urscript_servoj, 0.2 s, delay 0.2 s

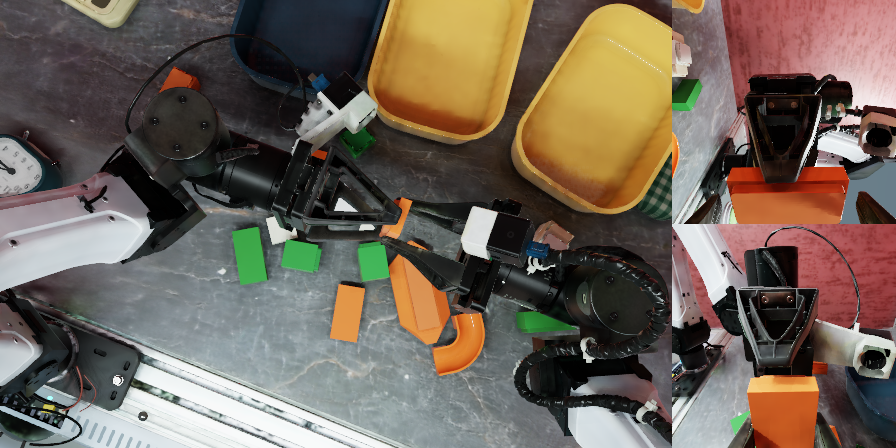R joints 26 94 32 65 -64 4, 255 -14 196, 1 100 -1, 100 -1 -1, 30. L joints -27 94 32 63 62 -92, 251 6 199, 1 -100 1, 1 1 100, 81. Camera 154 22 743, 14 4 -99, 36 -93 2
servoj([0.4470, 1.6471, 0.5651, 1.1282, -1.1167, 0.0646]) # right
rq_move(173) # right
servoj([-0.4694, 1.6337, 0.5665, 1.0992, 1.0834, -1.6115]) # left
rq_move(38) # left

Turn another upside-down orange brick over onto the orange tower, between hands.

rq_move(255) # right
servoj([-0.4725, 1.6520, 0.5855, 1.1002, 1.0741, -1.6208]) # left
rq_move(36) # left
